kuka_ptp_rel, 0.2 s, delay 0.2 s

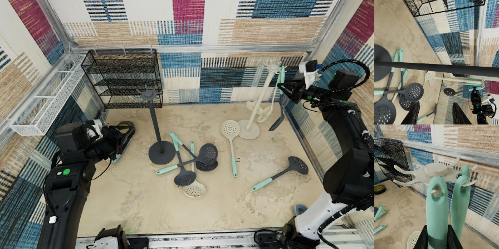R joints -20 104 96 -9 -63 -15, 507 -339 350, 73 67 -15, 68 -74 -2, 20. L joints 10 56 58 -30 37 -61, 313 256 310, 79 -47 -38, 23 -36 91, 38. Camera -47 57 795, 63 -1 -78, -3 -100 -1

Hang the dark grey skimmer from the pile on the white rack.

R: PTP_REL {A1 -1.78, A2 -1.05, A3 -0.37, A4 -4.51, A5 -3.19, A6 -2.93}
R: GRIP(34.0)
L: GRIP(38.6)
